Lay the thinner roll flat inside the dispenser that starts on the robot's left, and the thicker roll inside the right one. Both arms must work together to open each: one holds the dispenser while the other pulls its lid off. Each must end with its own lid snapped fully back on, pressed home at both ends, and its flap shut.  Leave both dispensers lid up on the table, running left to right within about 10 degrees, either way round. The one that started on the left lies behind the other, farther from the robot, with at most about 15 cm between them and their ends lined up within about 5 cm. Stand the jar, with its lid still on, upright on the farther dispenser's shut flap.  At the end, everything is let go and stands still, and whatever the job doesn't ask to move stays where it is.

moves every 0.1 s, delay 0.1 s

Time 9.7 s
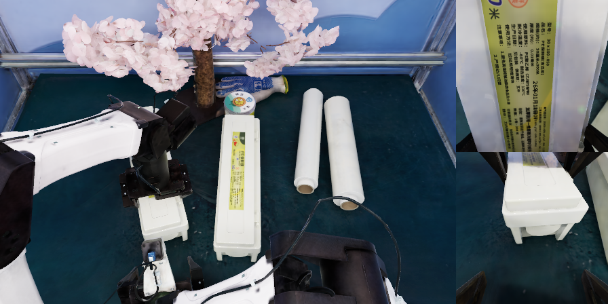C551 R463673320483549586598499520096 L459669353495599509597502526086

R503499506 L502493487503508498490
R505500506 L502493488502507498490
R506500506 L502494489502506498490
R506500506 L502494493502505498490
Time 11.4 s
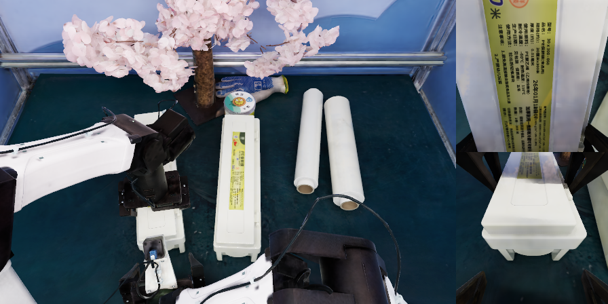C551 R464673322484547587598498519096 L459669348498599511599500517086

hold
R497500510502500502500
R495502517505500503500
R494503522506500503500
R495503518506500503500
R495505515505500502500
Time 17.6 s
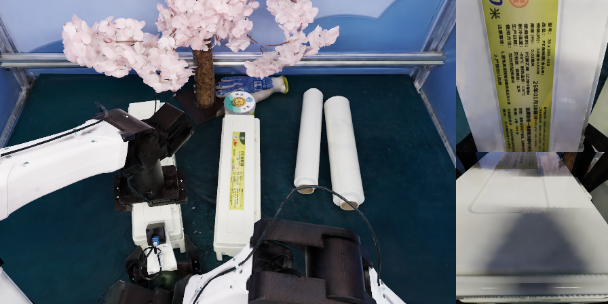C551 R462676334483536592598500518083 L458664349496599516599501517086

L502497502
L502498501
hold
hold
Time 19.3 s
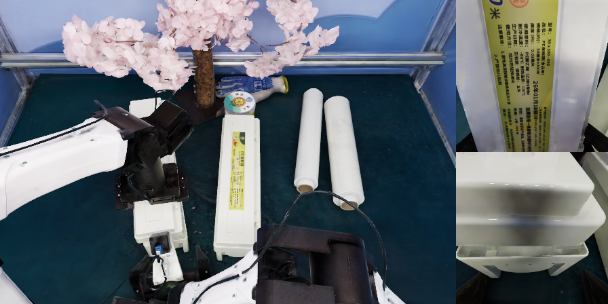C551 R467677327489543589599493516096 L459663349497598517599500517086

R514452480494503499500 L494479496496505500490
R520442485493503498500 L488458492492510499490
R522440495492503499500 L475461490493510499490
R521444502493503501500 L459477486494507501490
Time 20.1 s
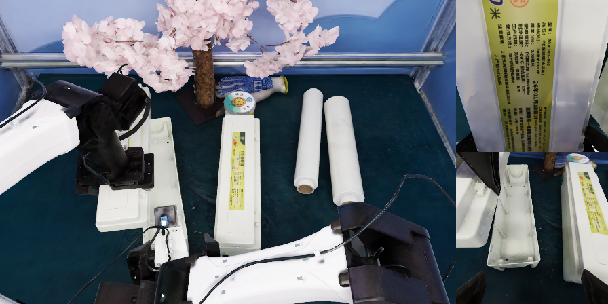C551 R474653325492554584599496511087 L444650347500599513600499510086

R536493528494503496487 L458509487496504501490
R530494522496502497500 L465508489497503501490
R528495521496501497500 L467508489497503501490
R526496522495501498500 L465509489497502501490
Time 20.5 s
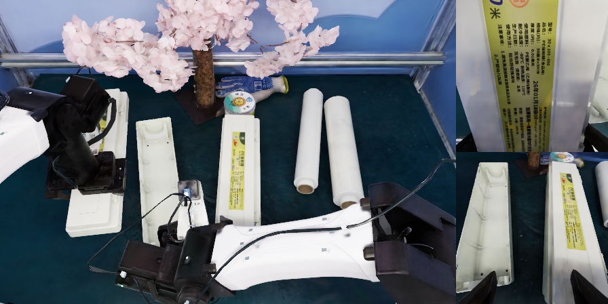C551 R484653334500558582599492506074 L431650345499599513600500510086

R530497526495501498500 L459510488497501500490
R526495523496501499500 L465509490
R525494522496501499500 L468508489497501500490
R525495521496500499500 L467509489497501500490
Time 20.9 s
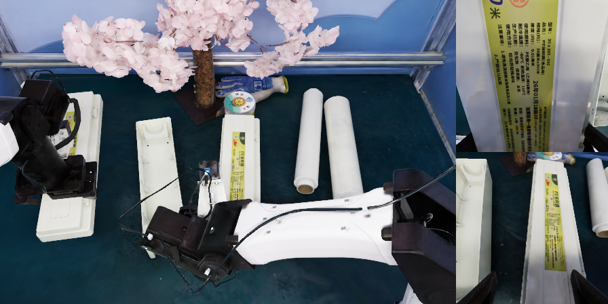C551 R492654343505561579599489503074 L419650343497599513599501513086

R529496525495501498500 L461510488497500500490
R526495521496501498500 L467509489497499500490
R525495522496501499500 L483508492497502499490
R525496521496500499500 L496508494497504499490
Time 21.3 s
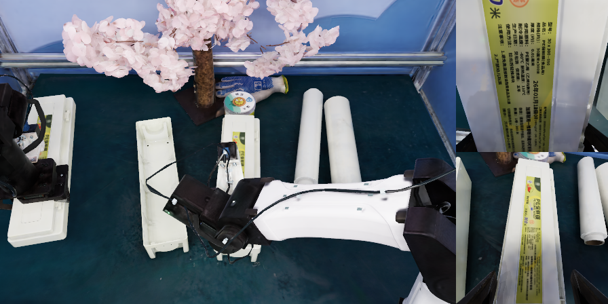C551 R501655352510564576599485499074 L407650341496599512598502518086

R530497525495501498500 L502508495497504499490
R525495521496501499500 L503508495498502499490
R524495520496501499500 L502508495498501498490
R524496520496500499500 L502508495
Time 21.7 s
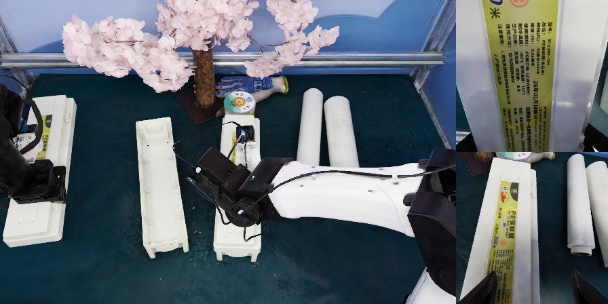C551 R510656361516568572598482496074 L407651340496599512599502515086

R528496524496501499500 L502507497
R524495520497501500500 L502504499
R523495520497501500500 L501502501
R523497521496500499500
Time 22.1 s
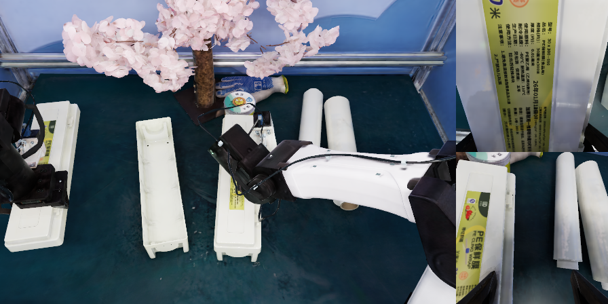C551 R519657369520570568597479493074 L408652339498599510599501514086

R527497526495501499500
R522496523497502500500
R518495525498502500500
R518497526498502500500
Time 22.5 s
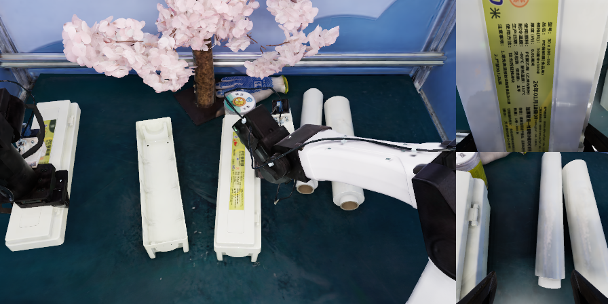C551 R529657376525572564597476489074 L408652340498599511599500514086

R522497531497503500500
R520497527498504500500
R516499526498503500500
R511502523498502500500
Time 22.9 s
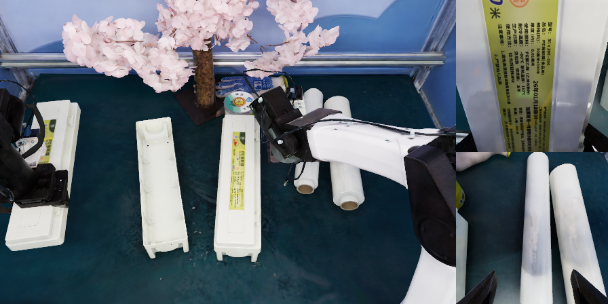C551 R537658385530573561595474484074 L408652340498599511599500514086

R509504522497501500500
R510503520498501500500
R507500514
R503500512499500501500
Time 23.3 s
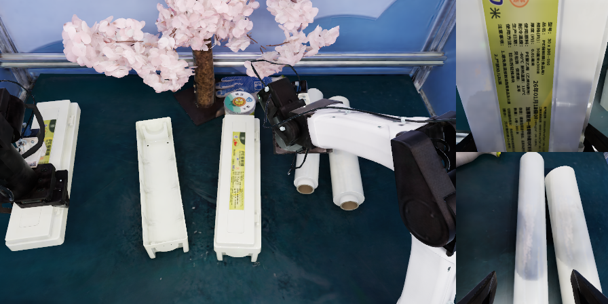C551 R540661391533575558594472483074 L408652340498599511599500514086

R498500511
R498501512500501502500
R499502510
R499501510500501501500
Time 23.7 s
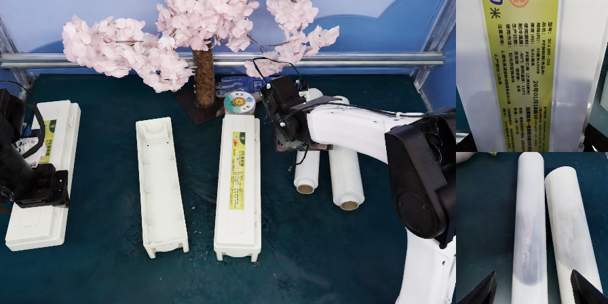C551 R540662393533575557594471483074 L408652340498599511599500514086

R500500510
R500500511
R500499508
R498497507
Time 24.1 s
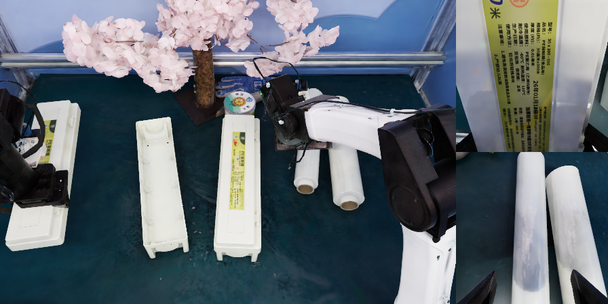C551 R541664395534576556594471483074 L408652340498599511599500514086

R497495505
R497494505
R497495505
R497495504
R497496504
R498497502
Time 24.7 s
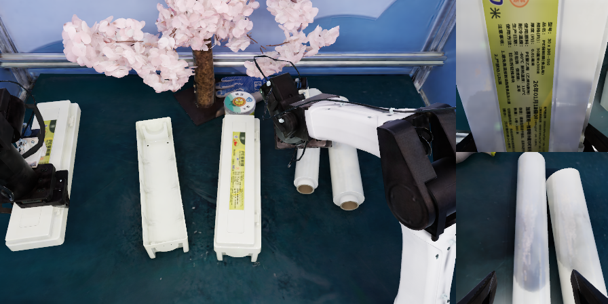C551 R541663396533575557594472483074 L408652340498599511599500514086

hold
hold
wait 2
R503508509
R505516518501499502500
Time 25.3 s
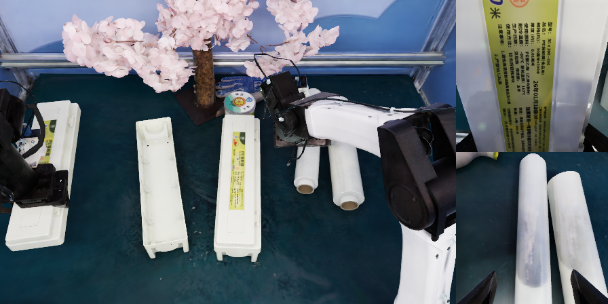C551 R540663397532576557595473483074 L408652340498599511599500514086

R509524523
R511528523
R511528521501499501500
R510527520500500500500
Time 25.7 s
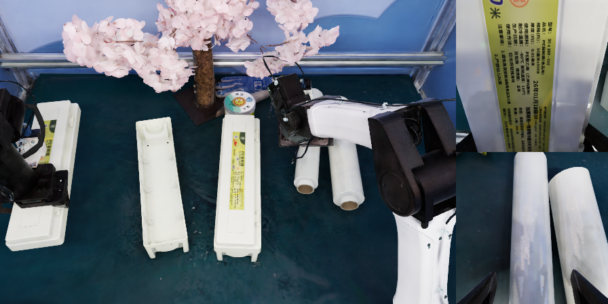C551 R545672403532576556595473481074 L408652340498599511599500514086

R506519515
R503511511
R501503506
R500500504
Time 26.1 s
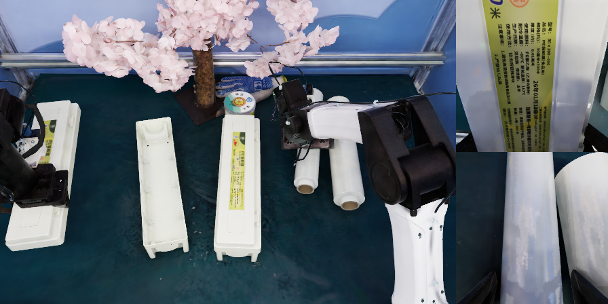C551 R547678407533577555595473481074 L408652340498599511599500514086

R500500503501499500460
R500501502500500500460
R500501501500500500460
R501501501500500499460
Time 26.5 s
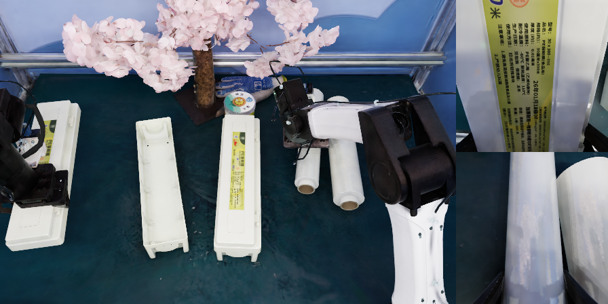C551 R547677407532577556595474482054 L408652340498599511599500514086

R501501500500500499460
R501501500500500499460
R499486482499500499490
R498471463497500499490
R497456448496500499490
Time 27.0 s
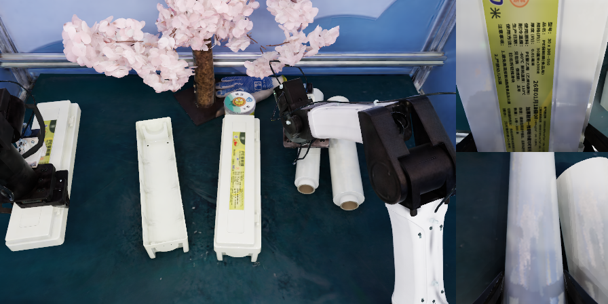C551 R547677406532577555595474482054 L408652340498599511599500514086

R495441440497500500490
R491430445
R489425451506501504490
R477431459508500505490
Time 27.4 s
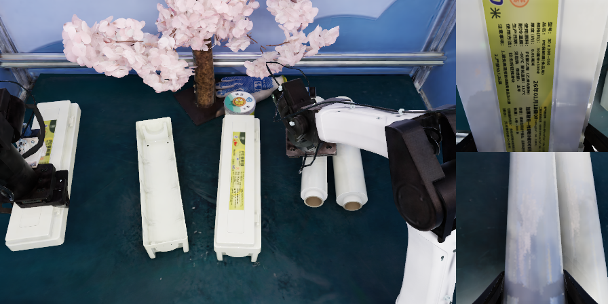C551 R544663389530581551595473486054 L408652340498599511599500514086

R467440463508498506490
R460458473507497506490
R457469484507497506490
R458471493508498507490
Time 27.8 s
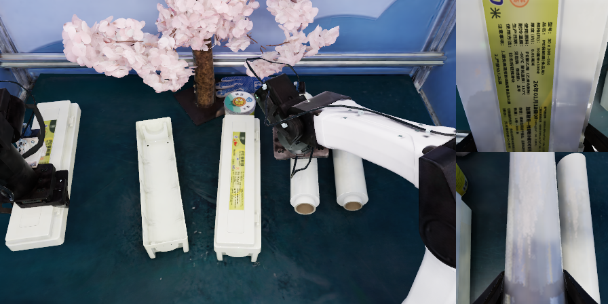C551 R532654378523581553597477493054 L408652340498599511599500514086

R471473500508500506490
R469478501507500506490
R466484500505499505490
R457486498505497506490
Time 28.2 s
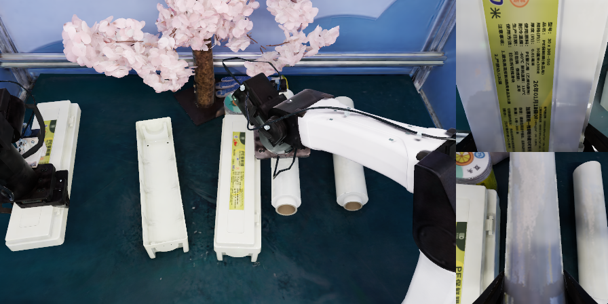C551 R522651378519581556598481495054 L408652340498599511599500514086

R465484498506497505490
R465482498506497506490
R463481499506498507490
R455480501506497508490
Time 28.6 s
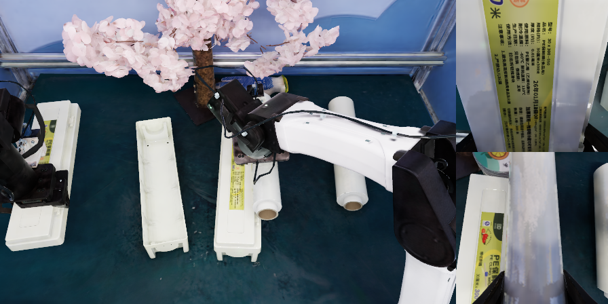C551 R511651377514581556599483500054 L408652340498599511599500514086

R449482498506496508490
R449483496505495508490
R451483496505495507490
R452482496504496508490
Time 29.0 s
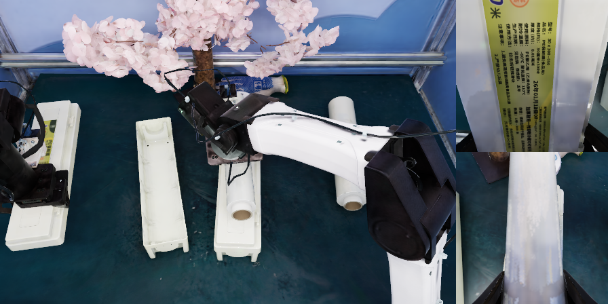C551 R496652375506581558599488507054 L408652340498599511599500514086

R452481496504496508490
R452480495504496508490
R452479496505496508490
R451479497506496509490
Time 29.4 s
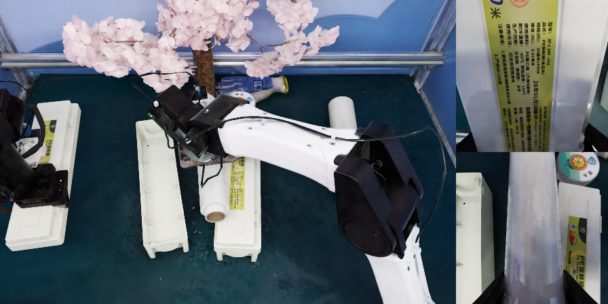C551 R481652374499581558599492513054 L408652340498599511599500514086

R452478498506496509490
R464478499506497508490
R468480498506498508490
R472482497507499508490
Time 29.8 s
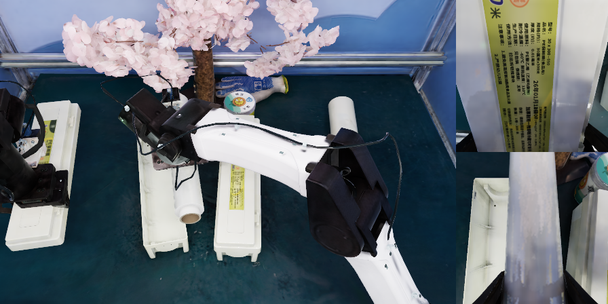C551 R469652374493580559598495518054 L408652340498599511599500514086

R471482498507499508490
R471482498508499508490
R473479500508499508490
R479475502508500508490
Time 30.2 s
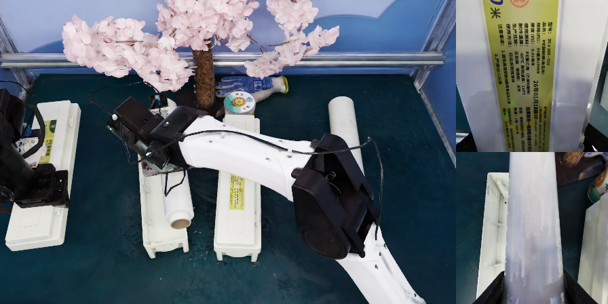C551 R464655372491580559598496520054 L408652340498599511599500514086

R482475503509501508490
R485476503510502508490
R485479502510502508490
R485482501510502507490
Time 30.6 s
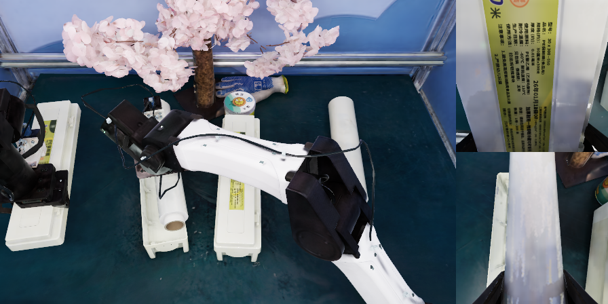C551 R460655372488579560598498522054 L408652340498599511599500514086

R487485501510502506490
R490488501509503505490
R494488502508503504490
R495486503508503504490
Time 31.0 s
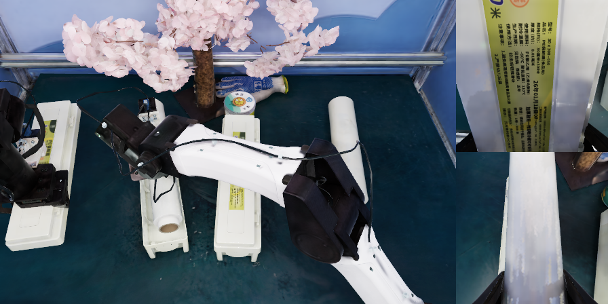C551 R458655371486577562597499522054 L408652340498599511599500514086

R496483503508503504490
R496482503508503504490
R496482503508503504490
R496482502507503504490
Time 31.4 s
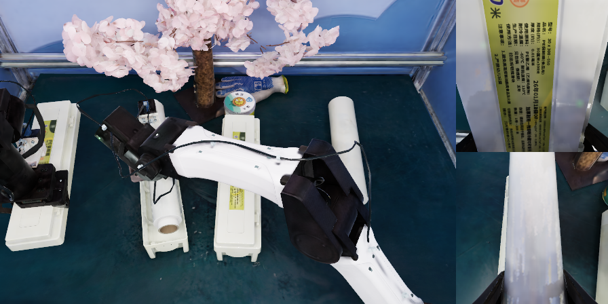C551 R458656372487577563598499522054 L408652340498599511599500514086

R497483502506502504490
R498484501505502504490
R499486502503501503490
R501486502502501503490
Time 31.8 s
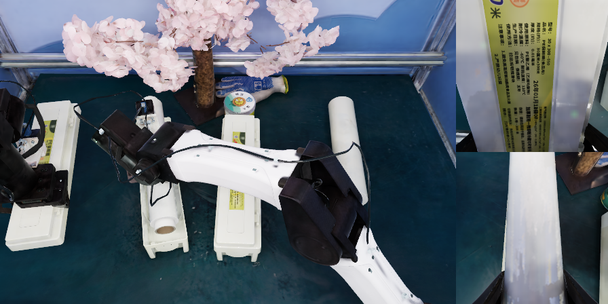C551 R457655372487574566598499520054 L408652340498599511599500514086

R500485501502500503490
R500486501
R500487500
R501491500
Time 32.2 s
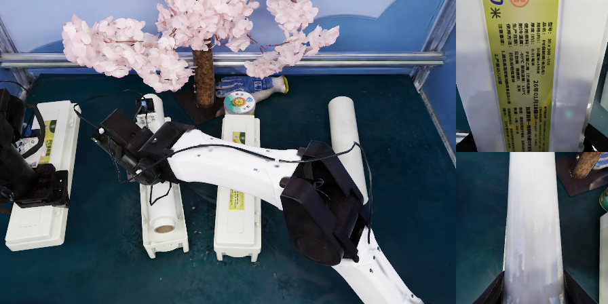C551 R457653372486573567598501520054 L408652340498599511599500514086

R501496500
R501502500
R501505500
R501505500
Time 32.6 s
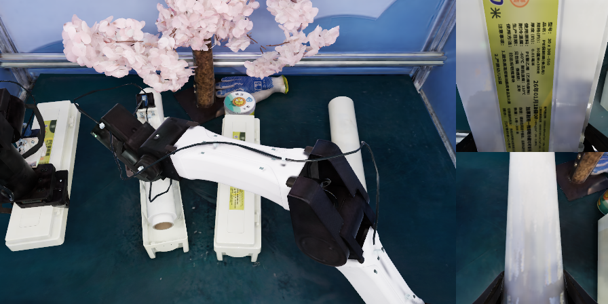C551 R457651372484572568598502520054 L408652340498599511599500514086

R500505500
R500504500
R500504500
R500504500
R500504500
R500504500
R500504500
R498509500
R497515501
R496521501500500498490
R496526501
R496529500
R496533499500500497490
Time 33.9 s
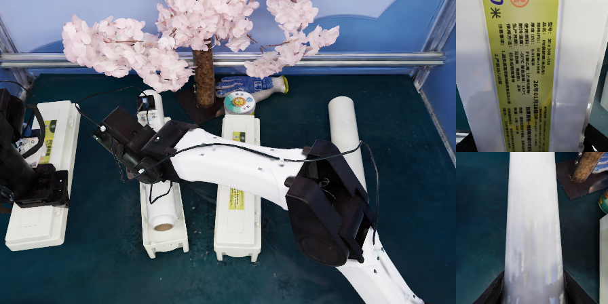C551 R457653372484572568598503520054 L408652340498599511599500514086

R497533497499500496490
R497531495500500497490
R497528493500499498490
R497527491500499498490
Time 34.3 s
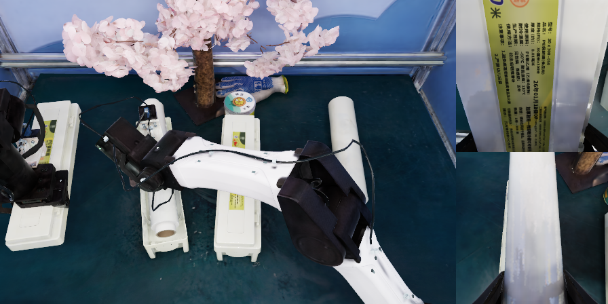C551 R457660371486573567598500520054 L408652340498599511599500514086

R497523493499500498490
R496520495498500499490
R496521497497500499490
R497525497495500499490
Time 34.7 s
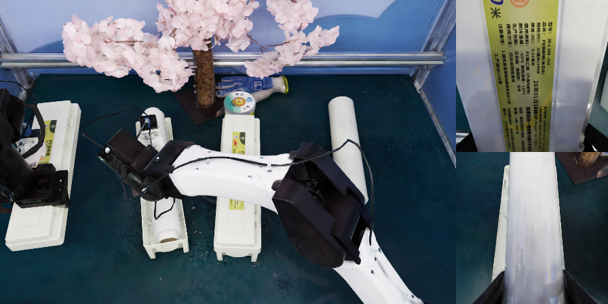C551 R457663370486573567598499521054 L408652340498599511599500514086

R497525497495500498490
R497526497494500498490
R496525497493500499490
R496523497493500499490
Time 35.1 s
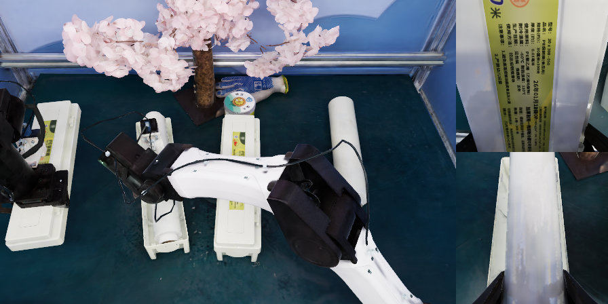C551 R458666370487574566598498521054 L408652340498599511599500514086

R495521498493500499490
R495520499493499499490
R496519499493499499490
R497518499494499499490
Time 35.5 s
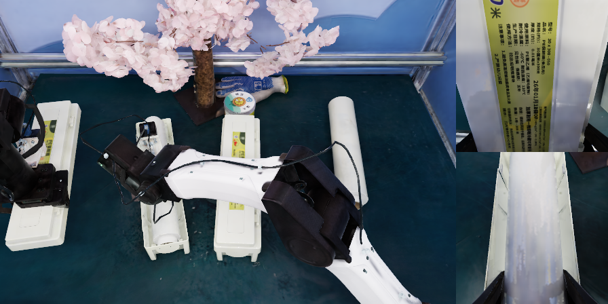C551 R456668369487576563598499521054 L408652340498599511599500514086

R498518498494500499490
R499517498495500499490
R499517498495500499490
R499517498495500499490
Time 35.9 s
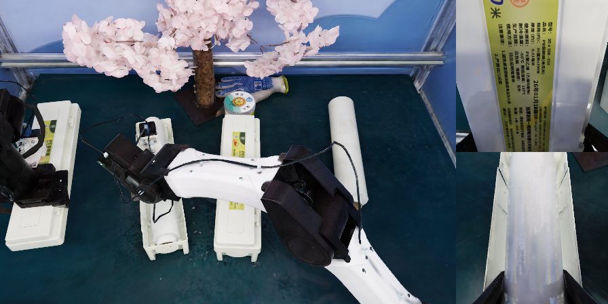C551 R456669369487577563598499521054 L408652340498599511599500514086

R499516498495500499490
R500514497496499498490
R501511496497499498490
R502509496498499498490
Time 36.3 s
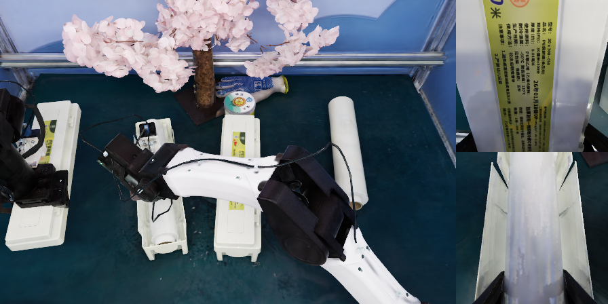C551 R455671370487578561598501521054 L408652340498599511599500514086

R502508496
R502508497
R502508497
R503507498
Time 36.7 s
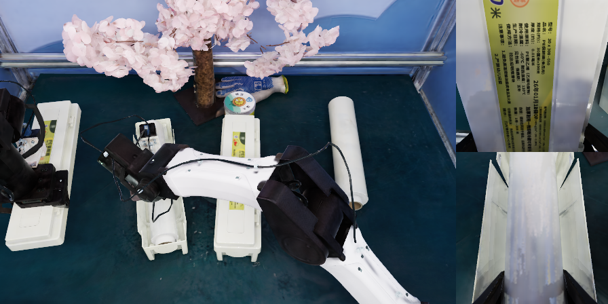C551 R455671370487578561598501521054 L408652340498599511599500514086

R503505498
R503505498
R503505498
R503505498
R503505498
R503504498
R503504499
R503503499
R503503499
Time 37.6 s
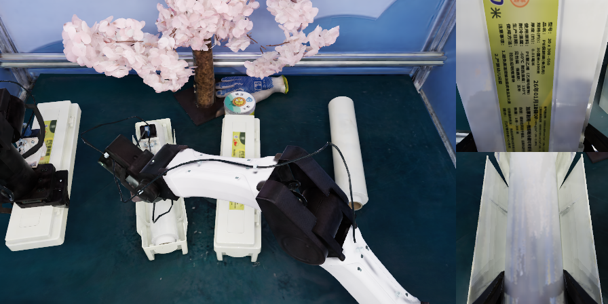C551 R456672370486579560598501521054 L408652340498599511599500514086

R503503499
R503503499499500498514
R503502499499500498505
R503502499
R502502499
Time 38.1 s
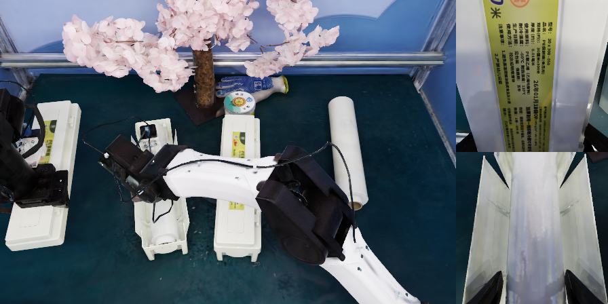C551 R456672370486579560598501521058 L408652340498599511599500514086

R502502499
R502502499
R503502499
R504495497499501497500
R506487496499501495500
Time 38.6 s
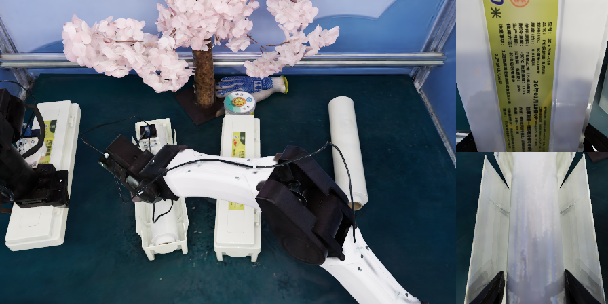C551 R456672370486579560598501521058 L408652340498599511599500514086

R505477496500501496500
R503469498501502497500
R499458499504502500500
R495447501507503504500
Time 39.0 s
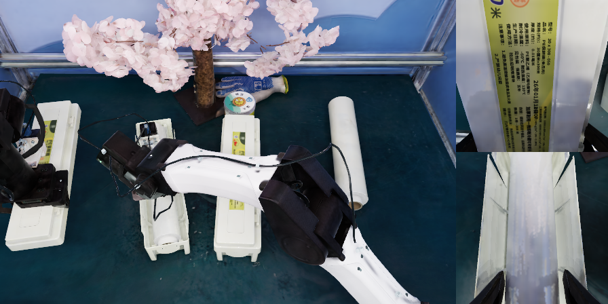C551 R457668368491581558598496521058 L408652340498599511599500514086

R496440500511505508500
R496431498515506512500
R496433498514506513500
R506437490515506513500
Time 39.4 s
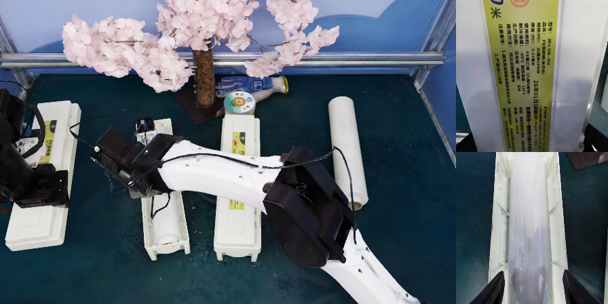C551 R458662366493579561598494519058 L408652340498599511599500514086

R515445484514507512500
R525456477513507510500
R512457486512506512500
R511459487513506513539 L514501502500496500490
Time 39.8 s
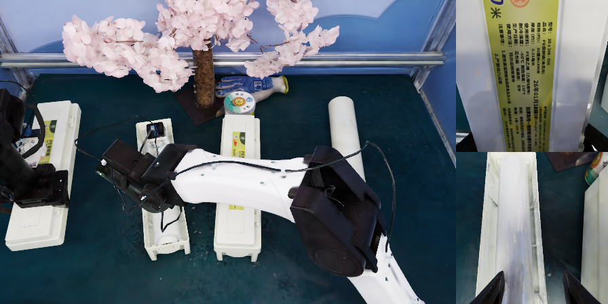C551 R467659358496576565598492516058 L408652340498599511599500514086

R513462486514507513539 L529502505501493500490
R522467479514508511520 L540503507501489500490
R513465485513506512500 L529503506501488500490
R511464486513507513500 L526503507501488501490
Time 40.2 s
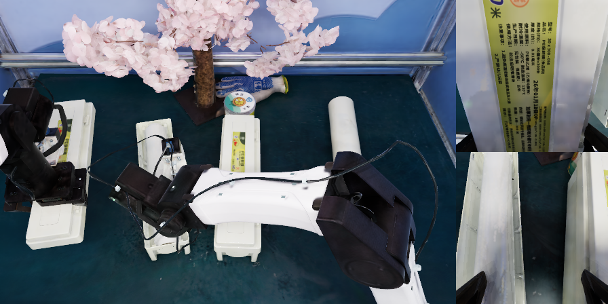C551 R475660350498572569599490512096 L420653341500599510599499515086

R515466486513507514500 L528503508501491501490
R522470480513508512500 L536502510502494502490
R516470484512506512500 L529500509503495501490
R514471485512507512500 L528500509503494501490
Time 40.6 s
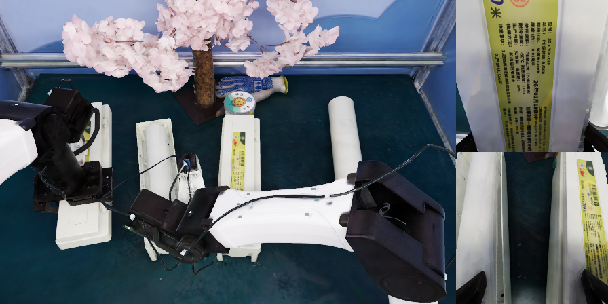C551 R483659343500568573599491509096 L431654342500600509598499518086

R518473484512508512500 L530500509503495502490
R524476479512508511500 L536501511502496502490
R518475483510507511500 L530502509502497502490
R520477483510507510500 L528502510503496501490
